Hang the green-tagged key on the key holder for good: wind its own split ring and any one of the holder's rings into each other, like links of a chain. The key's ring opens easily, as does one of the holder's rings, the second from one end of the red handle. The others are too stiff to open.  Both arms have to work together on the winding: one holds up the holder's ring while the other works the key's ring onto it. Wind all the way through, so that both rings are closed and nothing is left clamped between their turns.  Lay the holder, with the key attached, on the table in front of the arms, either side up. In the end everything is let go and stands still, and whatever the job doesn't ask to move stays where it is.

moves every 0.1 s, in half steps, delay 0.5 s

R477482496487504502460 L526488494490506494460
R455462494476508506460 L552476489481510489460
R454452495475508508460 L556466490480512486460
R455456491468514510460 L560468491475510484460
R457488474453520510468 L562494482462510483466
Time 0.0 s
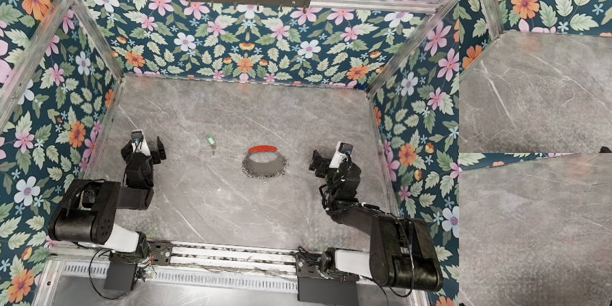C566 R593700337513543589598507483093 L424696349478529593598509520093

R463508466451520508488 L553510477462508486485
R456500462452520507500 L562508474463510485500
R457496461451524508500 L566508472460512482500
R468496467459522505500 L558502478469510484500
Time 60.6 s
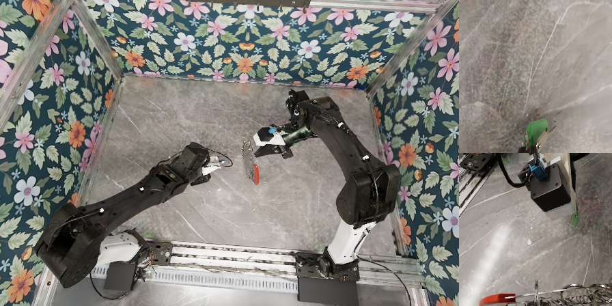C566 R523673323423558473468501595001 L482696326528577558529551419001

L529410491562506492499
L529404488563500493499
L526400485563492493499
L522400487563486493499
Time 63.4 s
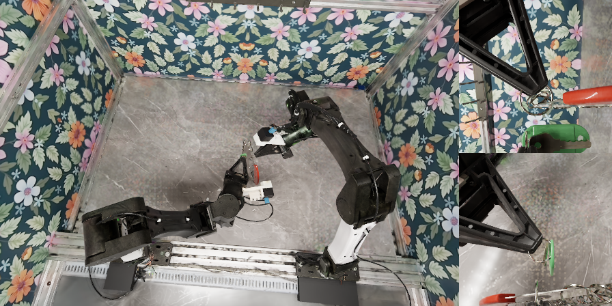C566 R523673323423558473468501595001 L513670320529505596495600497001

L498488499
L498490499
L498492499
L500496500
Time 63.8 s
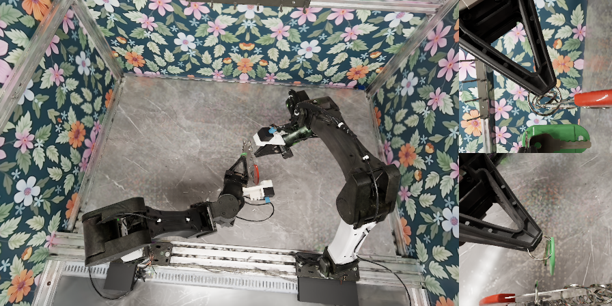C566 R523673323423558473468501595001 L513668320528503596498600498001

hold
hold
hold
L500502500496496486499
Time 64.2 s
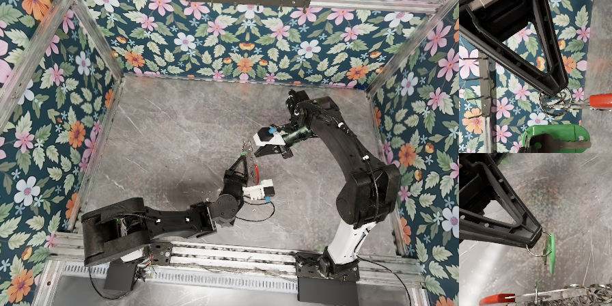C566 R523673323423558473468501595001 L513667320528502596500600498001

L500502500495490472499
L500502500493486462499
L502508501492484457499
L500516503489482457499
L497518503488482456499
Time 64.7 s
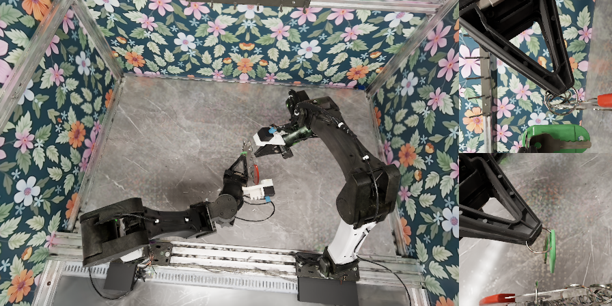C566 R523673323423558473468501595001 L513666320528501596502600498001

L497516503489480454499
L497518503489480454499
L499524504488480456499
L497524503488482458499
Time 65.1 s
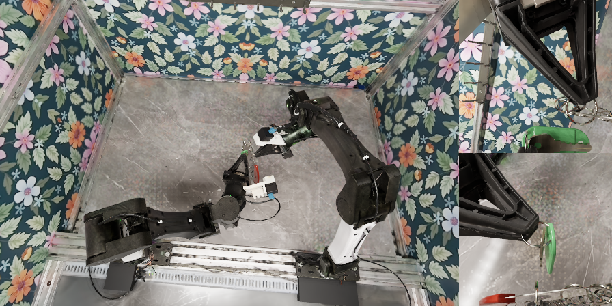C566 R523673323423558473468501595001 L514664319522498598524597496001

L497526503491486474499
L499532502492492491499
L499538502493496505499
L502538501494498510499
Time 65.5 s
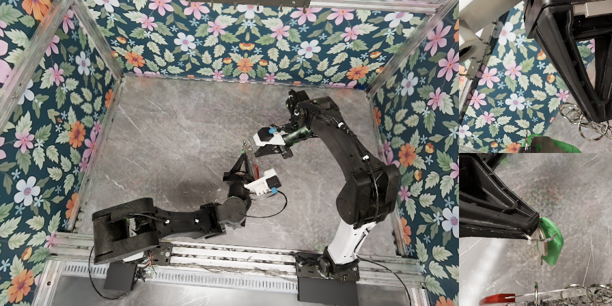C566 R523673323423558473468501595001 L514663320512498599549587496001

L504536501496498515499
L504534501496500515499
L504528501497500513499
L503516500498500509499
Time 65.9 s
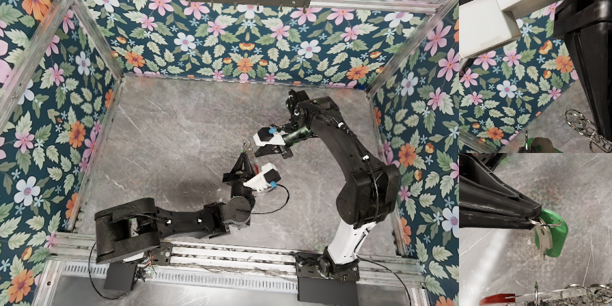C566 R523673323423558473468501595001 L513662320507499600564577497001

L500508500
hold
hold
hold
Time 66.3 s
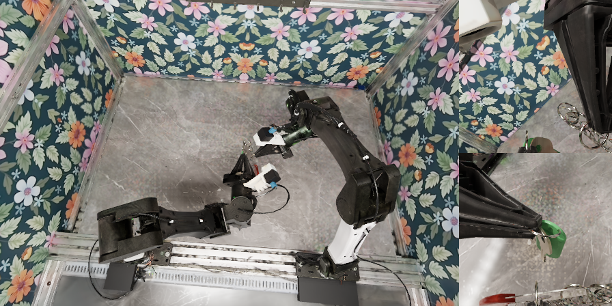C566 R523673323423558473468501595001 L513665320506501600561579496001

L472504490493502502499
L444508479486504501499
L424506472483504501499
L422506478476508498499
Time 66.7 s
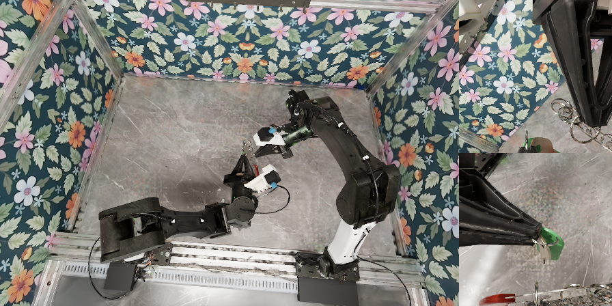C566 R523673323423558473468501595001 L513666320506501600560580495001

L429520487467510498499
L436546495456512505499
L435564500450514510499
L441576502446514512499
L446576499443516509499
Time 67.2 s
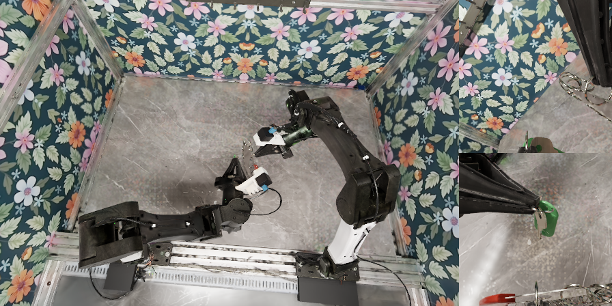C566 R523673323423558473468501595001 L504665317508508599560580489001

L457574495442516506499
L465568494442516503499
L478562492443516502499
L487554494446518499499
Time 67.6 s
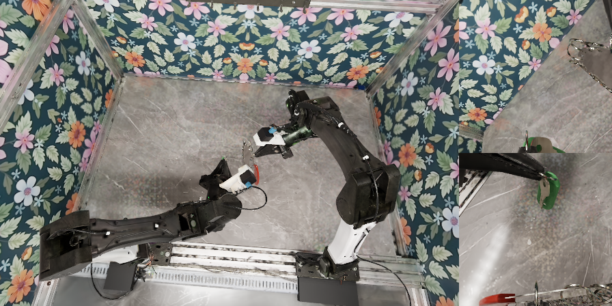C566 R523673323423558473468501595001 L495670317513527595558576470001

L494550495447518497499
L497552497447518497499
L500558500446520499499
L503562500448520500499
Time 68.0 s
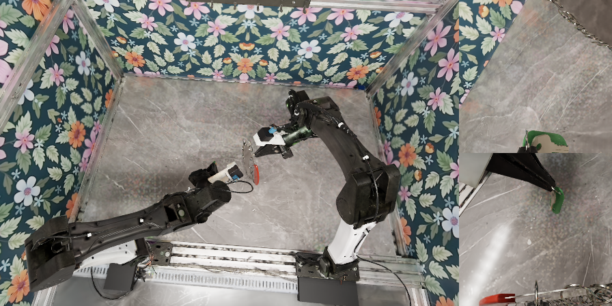C566 R523673323423558473468501595001 L488682318515554583551567447001

L506564502448522500499
L509562502449522499499
L501548517464518496499
L494536529478514495499
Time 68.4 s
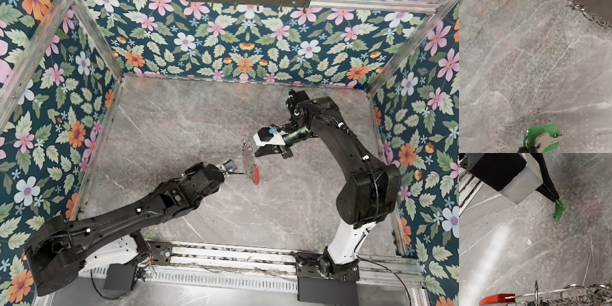C566 R523673323423558473468501595001 L486690320518574565549551429001

L486526541492512494499
L487520552500510494499
L492520556504510493499
L494524550502510494499
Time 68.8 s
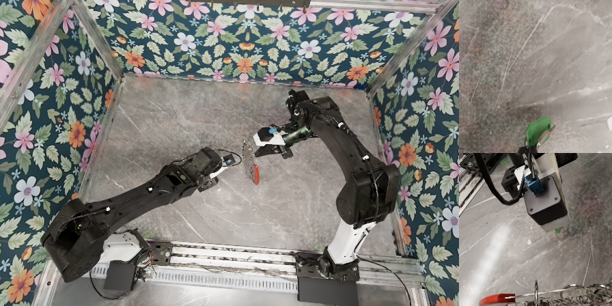C566 R523673323423558473468501595001 L485702322520588543545531416001

L499514541505510494499
L503508537506508492499
L507506532509508492499
L507508529506506492499
